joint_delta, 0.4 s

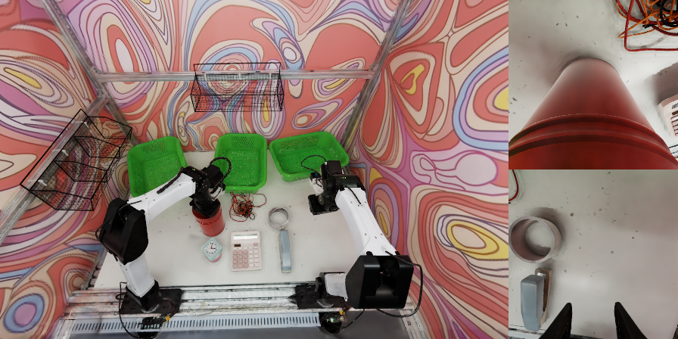R joints -1 76 67 -68 -2 -11, 266 -304 169, 24 5 -97, 17 -99 -1, 40. L joints -33 107 85 -69 0 0, 288 122 103, -1 1 -100, -52 -85 0, 22. Camera -122 -65 881, 64 0 -77, -2 -100 -1

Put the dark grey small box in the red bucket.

R500500500500500500499 L499497546450500499492
